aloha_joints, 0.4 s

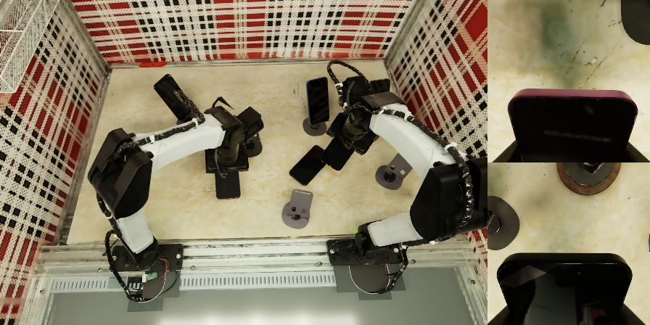R joints 11 83 63 -55 13 48, 302 -284 121, 29 -17 -94, -62 -78 -5, 71. L joints -48 103 77 -64 -8 -52, 240 78 80, 9 9 -99, 7 -99 -8, 71. Camera -143 24 829, 47 0 -88, -2 -100 -2
[-0.830, 1.796, 1.347, -1.116, -0.142, -0.905, 0.76, 0.191, 1.444, 1.096, -0.962, 0.229, 0.837, 0.76]

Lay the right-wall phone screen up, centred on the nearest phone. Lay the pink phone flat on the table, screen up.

[-0.849, 1.739, 1.128, -0.976, -0.008, -0.855, 0.33, 0.312, 1.732, 1.263, -1.104, 0.009, 1.090, 0.33]
